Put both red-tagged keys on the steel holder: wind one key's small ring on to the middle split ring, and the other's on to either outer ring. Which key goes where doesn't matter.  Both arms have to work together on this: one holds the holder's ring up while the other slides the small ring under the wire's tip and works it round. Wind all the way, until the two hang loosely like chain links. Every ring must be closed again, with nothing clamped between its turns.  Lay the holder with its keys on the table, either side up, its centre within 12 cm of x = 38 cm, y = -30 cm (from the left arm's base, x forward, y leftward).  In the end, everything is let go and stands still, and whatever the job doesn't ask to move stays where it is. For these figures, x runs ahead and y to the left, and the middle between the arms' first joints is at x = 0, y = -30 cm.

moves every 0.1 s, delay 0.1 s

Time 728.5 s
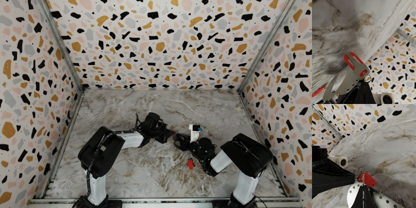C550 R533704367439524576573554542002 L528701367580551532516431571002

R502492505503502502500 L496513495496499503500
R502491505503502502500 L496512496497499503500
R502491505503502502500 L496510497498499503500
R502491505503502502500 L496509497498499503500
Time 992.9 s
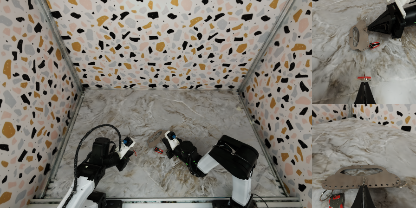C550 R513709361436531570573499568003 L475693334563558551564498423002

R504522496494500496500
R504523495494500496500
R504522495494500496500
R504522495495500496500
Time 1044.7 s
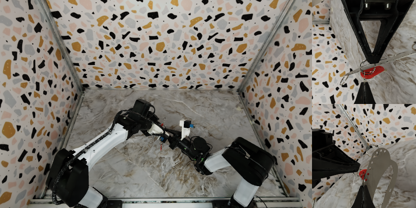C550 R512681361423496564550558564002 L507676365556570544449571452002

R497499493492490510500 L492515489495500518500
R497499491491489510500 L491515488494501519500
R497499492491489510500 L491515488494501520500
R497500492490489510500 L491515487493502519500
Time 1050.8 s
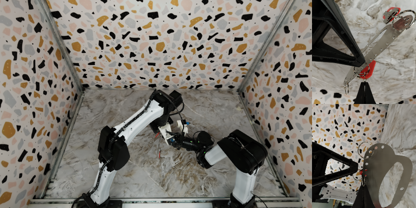C550 R510685353403496525499599515002 L506680358493599510413499450002

R495500500491492504500 L497501503497503508500
R496499500493493503500 L498501503498503506500
R496499501495494503500 L499501503499503505500
R496498501497496502500 L500500504500503504500
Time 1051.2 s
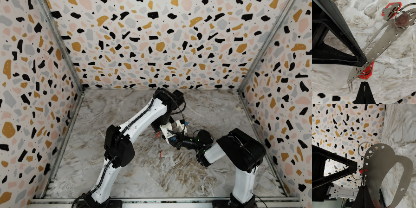C550 R510685353402496520497600507002 L507681359490599507413495451002

R496499501499497502500 L500500504500503504500
R496499502 L500500504500503504500
R496499502 L499500504500502504500
R497499501 L500500504500502503500
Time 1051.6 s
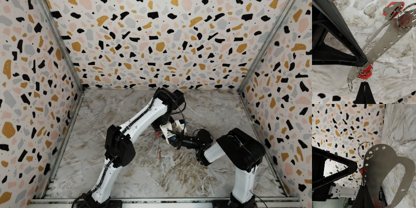C550 R509685354402495519496600505002 L506681360489599508413494452002

R499498500 L500500502500502503500
R500497500
R500496500 L500498500
R500496500 L499498500
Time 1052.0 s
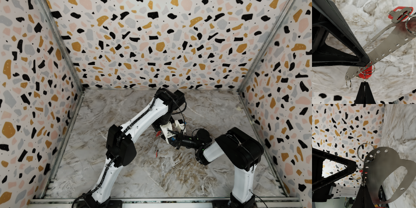C550 R509686354402495518496600504002 L507682360488599509412493454002

R500496500 L499498499
R500497499
R501497499
R501497500
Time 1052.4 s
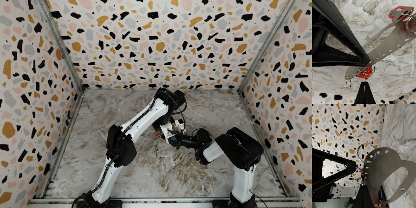C550 R509686354402495518496600504002 L507681360488599509412493454002

R500497499
R501497500
R501497500
R500496500
R500497499
R500496500
R500497499
R501497499
R501497499
R500497499
R500496499
R500497499
R500497499
R500497499 L501499501501502499500
R500497499 L502500502502505498500
R500496499 L502499503503509497500
R501495499 L503498505504513495500
R501493499503500502500 L505495507505511494500
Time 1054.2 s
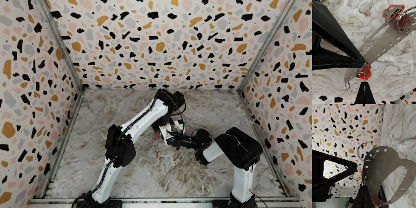C550 R509687354402496517497600503002 L505683359487599507409491459002

R501493500503500502500 L505495507505508494500
R501493500503501502500 L506495508505504494500
R501493500503501502500 L506495508504502494500
R501493500503501502500 L506495508504501495500
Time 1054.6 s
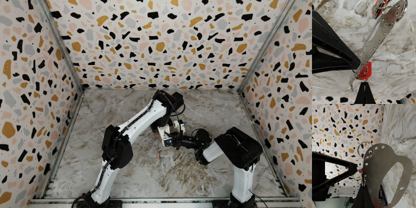C550 R509686353402496517496600503002 L505683358488599509407492464002

R501493500503501502500 L507495507504501495500
R501493500503501502500 L507495507504501495500
R501493500503501502500 L507495507504501495500
R501493500503500502500 L506495507504501495500
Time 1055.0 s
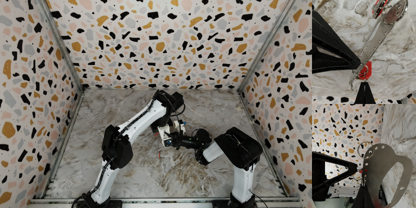C550 R509687354402496518496600503002 L505683359488599509407492465002

R500493499503500502500 L506496506503500496500
R500494499 L505496504502500496500
R500495499 L504497504501500497500
R500495499 L502498502
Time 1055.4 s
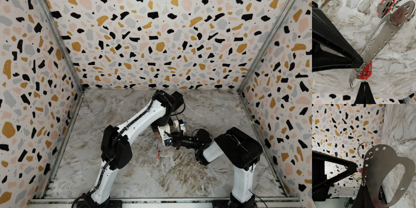C550 R509686354402495518496600504002 L506682360491599512406496466002

R500495499 L501498501
R500495499
R500495499
R500495499
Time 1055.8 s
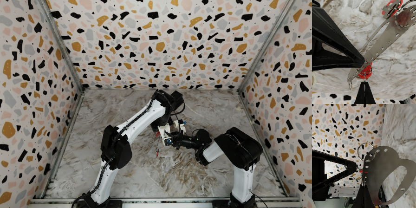C550 R509686354402495518496600504002 L506682360492599511406496466002

R500495499
R500496499
R500497499
R500497499
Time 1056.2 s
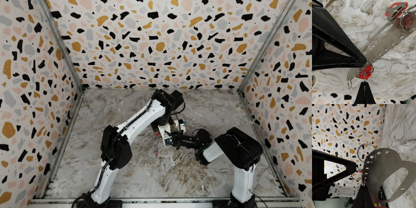C550 R509685354402495518495600505002 L507681360493599511406497466002

R500497499
R500498499
R500498499
R500498500
R500498500
R500498500
R500498500 L499501501501500501514
R500498500 L499501500501500501508
R500498500
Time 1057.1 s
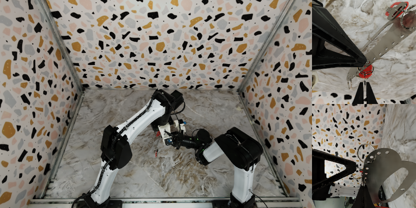C550 R509685354402495518495600505002 L507681360493599512406497466012

R500498500
R500498500 L499501498
R500498500 L499501498
R500498500 L499501498
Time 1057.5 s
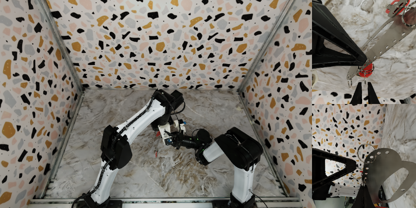C550 R509685354402495518495600505002 L507681360492599512406497466010

R500498500 L499501498
R500497500 L499501498
R500497500
R500498500
R500498500
R500497500
R500497500
R500498500
R500497500
R500497500
R500497501
R500497500
R501498501
R501497501
R500497501
R500497500
R501498500
R500498501
R500497500
R500497500
R500497500
R500498500
R500497500
R500497500
R500497500
R500498500
R500498500
R500498500 L498497497498500501500
R500497500 L496493493497499502500
R500497500 L499484495498499501500
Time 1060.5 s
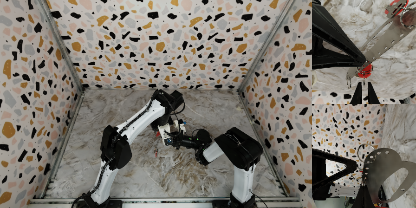C550 R509685354402495518495600505002 L506681360492599512406496466010

R500497500 L503478497499500499500
R500497500 L507485502501498496505
R500497500 L509499503500498494505
R500497500 L510505504500496488500
